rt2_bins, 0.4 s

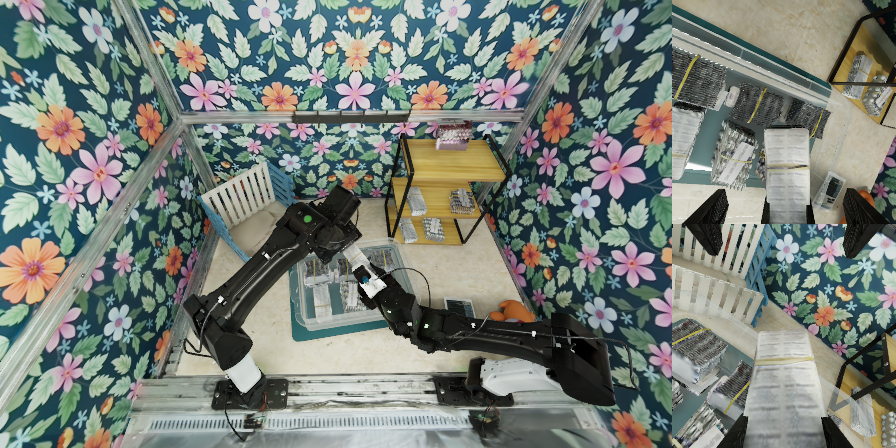R 263 -16 207, 90 36 -25, 44 -77 46, 42. L 304 54 284, 44 -25 -86, 43 -78 44, 73. Camera -120 73 885, 63 -1 -77, -1 -100 0

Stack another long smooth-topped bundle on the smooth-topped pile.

0 127 130 128 127 128 129 176 128 128 127 128 128 128 52
